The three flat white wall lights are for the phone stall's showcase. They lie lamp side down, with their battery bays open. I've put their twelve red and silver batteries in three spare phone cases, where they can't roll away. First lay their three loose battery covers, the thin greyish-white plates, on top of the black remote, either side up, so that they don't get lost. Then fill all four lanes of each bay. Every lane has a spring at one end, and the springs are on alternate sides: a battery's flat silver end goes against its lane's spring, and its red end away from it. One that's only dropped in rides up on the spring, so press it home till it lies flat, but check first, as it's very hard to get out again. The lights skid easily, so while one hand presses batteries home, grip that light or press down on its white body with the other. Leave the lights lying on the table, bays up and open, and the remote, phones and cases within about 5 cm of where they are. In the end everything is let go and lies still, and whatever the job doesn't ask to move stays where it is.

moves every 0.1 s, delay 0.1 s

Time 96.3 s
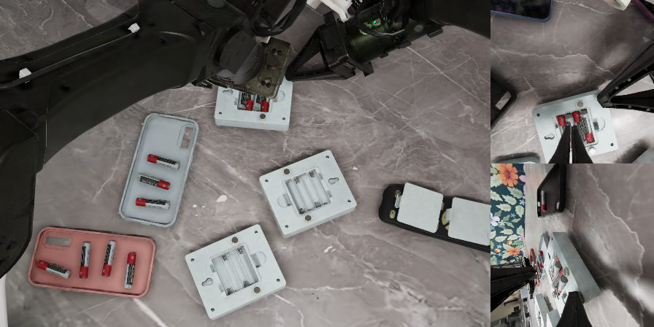C569 R505672350416552485549584524000 L498669348519590538591498459004

R506522496497501493500 L498512501
R506522496497501493500 L498511501
R506521496498501493500 L499511501
R506521496498501493500 L498511501
R506522496497501493500 L499510501
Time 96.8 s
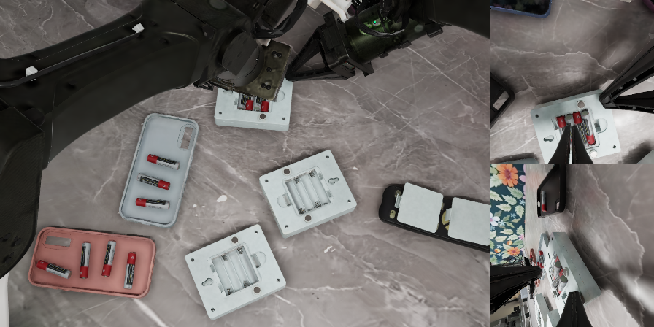C569 R505672350416552485549584524000 L498670347519591537591498459004

R506522496497501493500 L499506501
R506521496498501493500
R506521496498501493500 L501499501
R506522496497501493500 L502498501
R506521496498501493500 L502498501
R506521496497501493500 L502498501
R506522496497501493500
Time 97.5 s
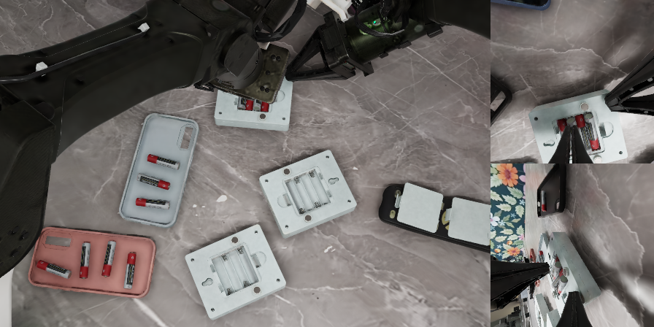C569 R505672350416552485549584524000 L497673347517592536591499459004

R506521496498501493500
R506521496498501493500
R506522496497501493500 L500510498498500501500
R506522496497501493500 L498520497495500502500
R506521496498501493500 L494532489491501505500
R506521496498501493500 L491539482488501507500
R506522496498501493500 L485542475486501509500
R506522496497501493500 L481551469483501511500
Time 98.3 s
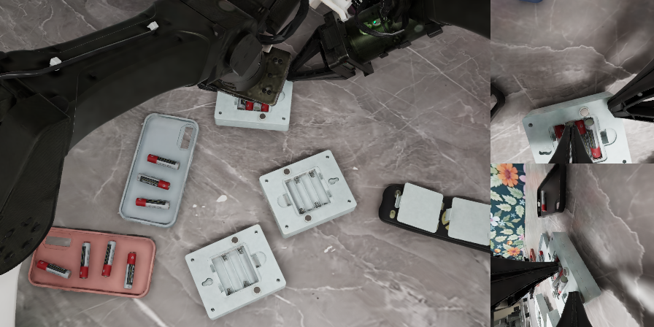C569 R505672350416552485548584524000 L498676348516593534591499459004

R506521496497501493500 L481548469484501511500
R506521496497501493500 L480549468484501511500
R506521496497501493500 L484535476488500508500
R506521496497501493500 L489521483493500505500
R506521496497501493500 L494508491497500502500
R506521496498501493500 L498496498501500499500
R506521496498501492500 L500481500504500497500
R506522496497501493500 L501467502507500495500
R506521496497501493500 L509469501506500495500
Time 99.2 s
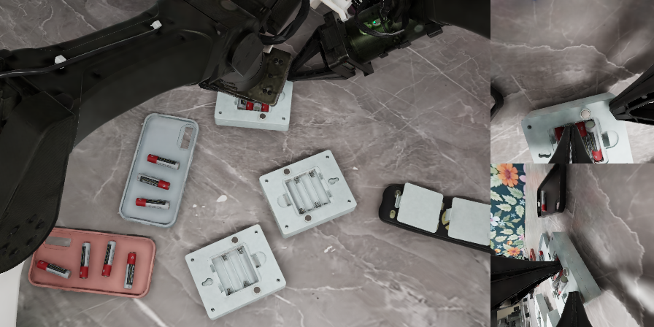C569 R505672350416552485548584524000 L498676348516593533591499459004

R506521496498501493500 L514472499505500495500
R506521496498501493500 L517481497503500497500
R506522496497501493500 L517486495502500498500
R506521496497501493500 L512493494
R506521496497501493500 L504501494499499501500
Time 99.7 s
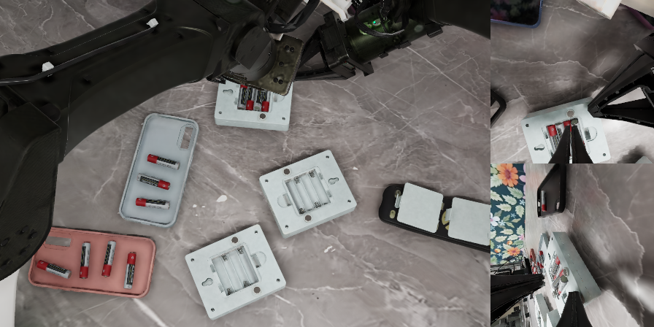C569 R505672350416552485548584524000 L503669349521590538590497457004

R506521496498501492500 L498507494498498502500
R506521496498501493500 L497509495497498502500
R506521496497501493500 L497512495497498503500
R506522496497501492500 L497513494497499503500
R506522496497501493500 L498510494498499503500
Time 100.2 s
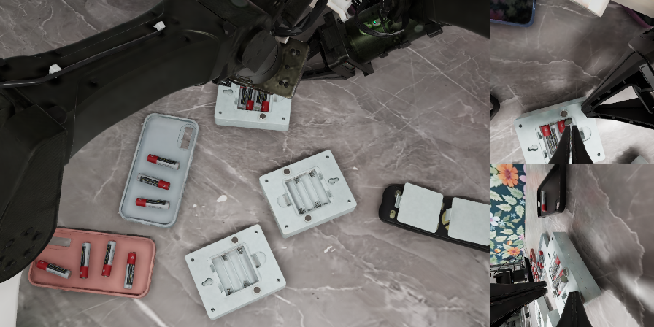C569 R505672350416552485548584524000 L504670348521591537590497457004

R506521496497501493500 L498505495
R506521496498501493500 L498504496
R506521496498501493500 L497504496
R506521496497501493500 L497504496
R506521496497501493500 L497504496
R506521496497501493500 L497504497
